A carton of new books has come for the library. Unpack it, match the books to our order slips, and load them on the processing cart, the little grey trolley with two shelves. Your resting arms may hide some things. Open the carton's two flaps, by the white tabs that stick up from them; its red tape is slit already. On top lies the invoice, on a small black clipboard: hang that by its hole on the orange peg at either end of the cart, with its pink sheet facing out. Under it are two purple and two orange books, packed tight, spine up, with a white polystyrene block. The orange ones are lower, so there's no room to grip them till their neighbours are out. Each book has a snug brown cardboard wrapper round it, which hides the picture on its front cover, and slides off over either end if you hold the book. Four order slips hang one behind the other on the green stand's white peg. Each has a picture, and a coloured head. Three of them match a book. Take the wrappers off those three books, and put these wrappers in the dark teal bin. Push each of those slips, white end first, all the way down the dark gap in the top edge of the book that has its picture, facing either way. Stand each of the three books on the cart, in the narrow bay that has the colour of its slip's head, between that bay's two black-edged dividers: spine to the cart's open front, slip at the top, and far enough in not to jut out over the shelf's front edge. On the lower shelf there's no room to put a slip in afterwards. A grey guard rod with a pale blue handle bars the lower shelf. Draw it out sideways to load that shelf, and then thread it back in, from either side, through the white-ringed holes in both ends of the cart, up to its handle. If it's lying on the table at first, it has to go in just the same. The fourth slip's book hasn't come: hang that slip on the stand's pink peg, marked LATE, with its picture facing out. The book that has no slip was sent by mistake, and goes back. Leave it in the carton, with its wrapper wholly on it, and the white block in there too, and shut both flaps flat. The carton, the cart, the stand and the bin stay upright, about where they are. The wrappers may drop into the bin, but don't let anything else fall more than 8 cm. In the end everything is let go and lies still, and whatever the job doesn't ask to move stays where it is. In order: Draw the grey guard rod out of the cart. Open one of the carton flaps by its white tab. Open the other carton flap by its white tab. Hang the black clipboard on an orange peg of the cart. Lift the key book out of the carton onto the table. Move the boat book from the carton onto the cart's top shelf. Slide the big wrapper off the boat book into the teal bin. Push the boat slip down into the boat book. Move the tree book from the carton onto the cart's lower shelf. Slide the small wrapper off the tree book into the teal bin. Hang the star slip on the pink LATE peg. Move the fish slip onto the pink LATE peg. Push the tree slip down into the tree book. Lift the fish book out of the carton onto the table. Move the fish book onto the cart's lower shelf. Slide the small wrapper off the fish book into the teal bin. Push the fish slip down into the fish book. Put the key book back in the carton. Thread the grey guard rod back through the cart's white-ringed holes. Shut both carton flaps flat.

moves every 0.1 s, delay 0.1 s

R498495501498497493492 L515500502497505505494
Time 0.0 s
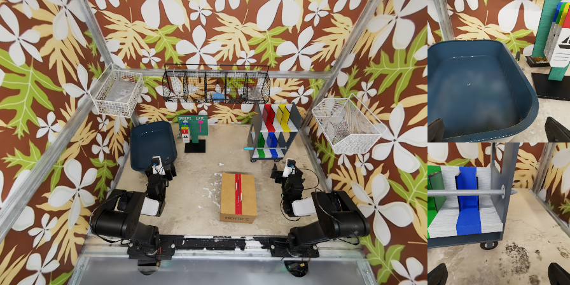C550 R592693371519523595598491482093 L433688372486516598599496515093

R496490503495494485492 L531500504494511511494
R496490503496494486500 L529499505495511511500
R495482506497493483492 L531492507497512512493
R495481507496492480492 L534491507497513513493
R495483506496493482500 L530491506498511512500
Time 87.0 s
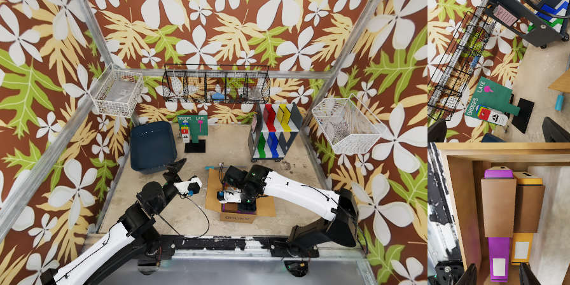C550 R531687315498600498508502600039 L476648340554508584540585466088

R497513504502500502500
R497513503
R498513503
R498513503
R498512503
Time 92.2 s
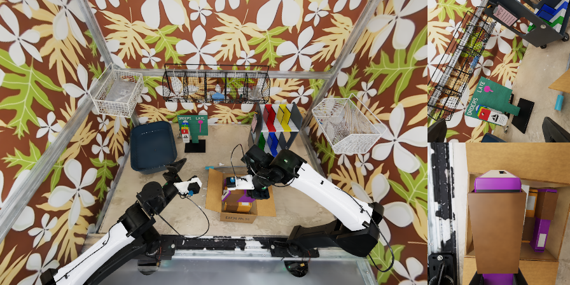C550 R532662320473596507495492600022 L476648339554508584540585466088

R468476527520478529490
R469475527523478529490
R470473527524479528490
R470470526526479527490
R470468527528480527490
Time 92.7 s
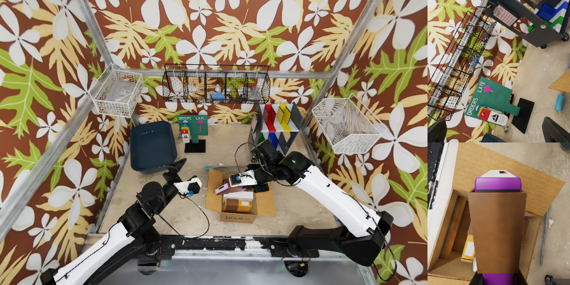C550 R529660328454588512480476595022 L476648339554508584540585466088

R471468526530480526490
R472466526531481525490
R473464526532482524490
R473462526533482524490
R476462524533484522490 L509502487498506502500
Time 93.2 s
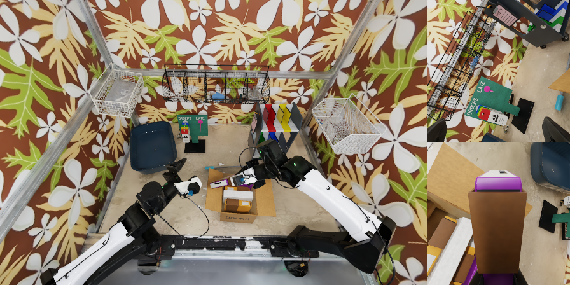C550 R523659336435573521469449580022 L476648339554508584540585466088

R478462521531485520490 L516503476497511503500
R480461518529487518490 L520503469497513503500
R483462514524490516490 L512504480497508503500
R486465511521491515490 L511506491498505502500
R488467510520492514490 L511504498499503501500
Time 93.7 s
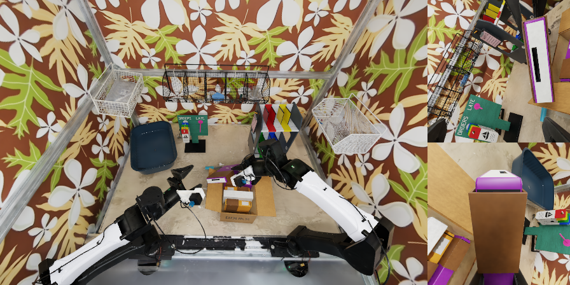C550 R520657342426562527466431564022 L483647330566510574533585459088

R489469509519493514490 L515502498500504500500
R489469508518493513490 L516499498501505499500
R489468507517494513490 L514495499502504497500
R490467507516494513490 L512493499503503497500
R491468506515495512490 L512494498503504497500
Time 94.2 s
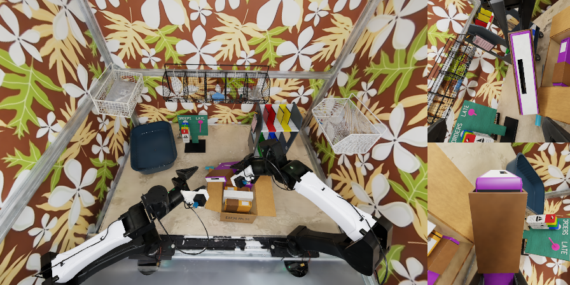C550 R518657343423557528466426557022 L487649330569513571529585456088

R492469506515495512490 L511495498502504497500
R491470506515495511490 L511495499502504497500
R492471505514495511490 L510496498502504498500
R492471505514495511490 L508497498502503498500
R493471504513496511490 L506497498502502498500
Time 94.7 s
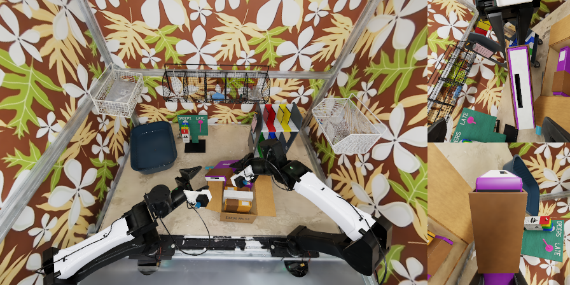C550 R518656344421555529466423553022 L491648329572511569529585456088

R493472504512496511490 L504497498
R493471503511496510490 L503499499
R493471503511496510490 L502500500
R493472503511497510490
R494476504510498508490 L502501500
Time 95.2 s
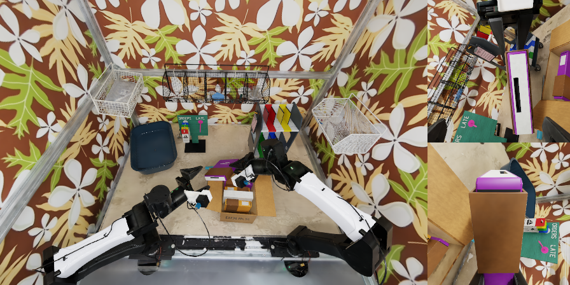C550 R518655344420552529467421551022 L491646329573509568530585456088

R495482505508499506490 L502503500
R496490506505500504490 L501504500
R498495505503501502490 L500505501
R499498503 L500505500
R500501502 L500504500
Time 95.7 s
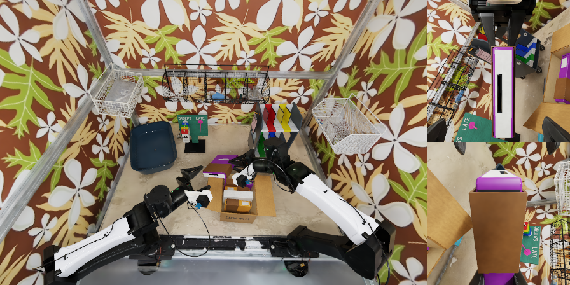C550 R516649345415543531472414543022 L492646329573508568531585457088

R500502501 L500502500
R501503501
R501503501
R501502501
R501502501
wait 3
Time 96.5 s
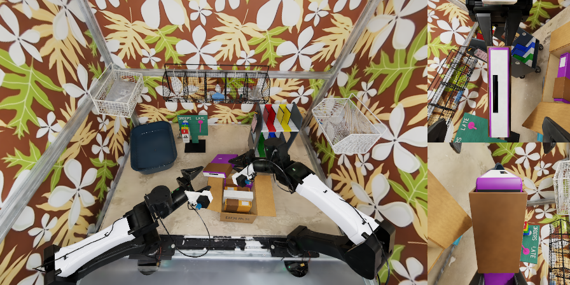C550 R516649345416543532472414543022 L492646329574508567530585457088

hold
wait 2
L503500503
L506499505500501500500
L508499508
L509495508502501498500
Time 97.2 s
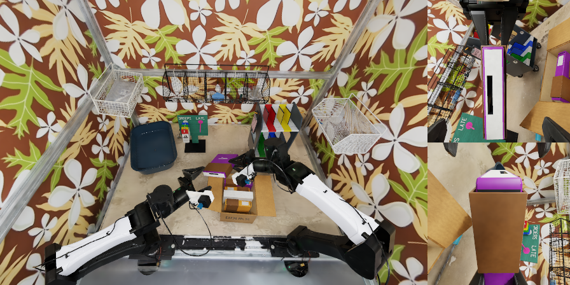C550 R516649346416543532472414543022 L494648329574511567528585456088

L508490509503501496500
L508488509503501495500
L508489509503501495500
L508489509503501496500
L509489509503501496500
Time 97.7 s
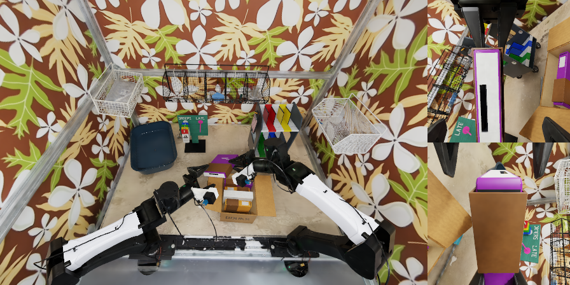C550 R516649345416544532472415544022 L497650333574511567528585455088

L509489510503501496500
L509489509503501496500
L507486508503501495500
L506485507503501495500
L505485507503500495500
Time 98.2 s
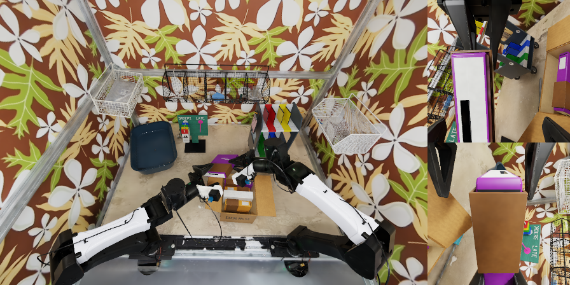C550 R516649345416544532472415544022 L501653336574513566526585454088

L505486507503500496500
L506486508503500496500
L505485507503500496500
L503483505503500496500
L501481503503500495500
